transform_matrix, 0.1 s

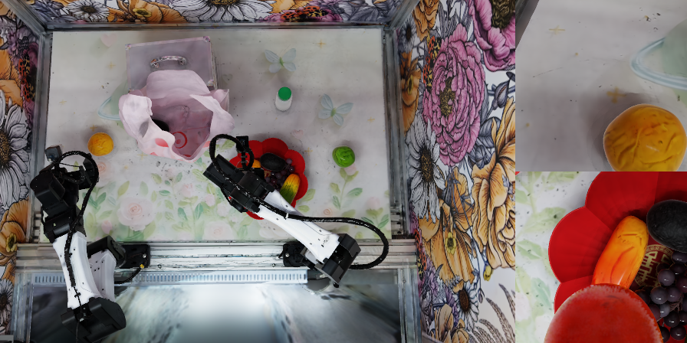R 213 -91 228, 34 3 -94, 3 -100 -2, 42. L 271 394 165, 80 15 -59, 18 -98 0, 94. Camera 36 -125 1410, 16 0 -99, -1 -100 0
right matrix: 0.942 0.035 0.335 0.213 0.027 -0.999 0.029 -0.091 0.336 -0.018 -0.942 0.228; gripper: 0.042
left matrix: 0.577 0.185 0.796 0.271 0.106 -0.983 0.151 0.394 0.810 -0.003 -0.587 0.165; gripper: 0.094

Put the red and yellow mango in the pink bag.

right matrix: 0.877 0.286 0.386 0.237 0.252 -0.958 0.136 -0.049 0.408 -0.022 -0.912 0.273; gripper: 0.000
left matrix: 0.578 0.184 0.795 0.271 0.106 -0.983 0.150 0.393 0.809 -0.002 -0.588 0.164
